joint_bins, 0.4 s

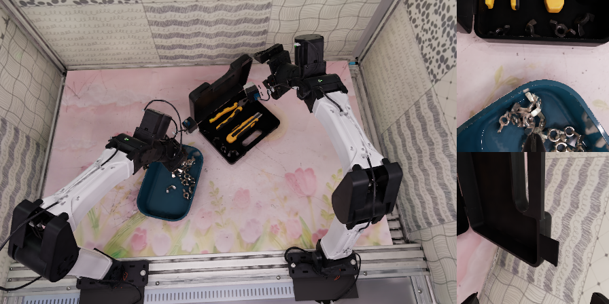R joints 10 106 99 -29 -23 -106, 514 -150 258, 66 51 -55, 44 33 83, 84. L joints -28 93 67 -37 9 20, 328 95 115, 30 -38 -88, -77 -64 1, 0. Camera -8 -29 924, 38 -2 -92, -5 -100 0

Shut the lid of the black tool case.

130 135 134 130 130 130 233 128 129 128 128 128 128 0
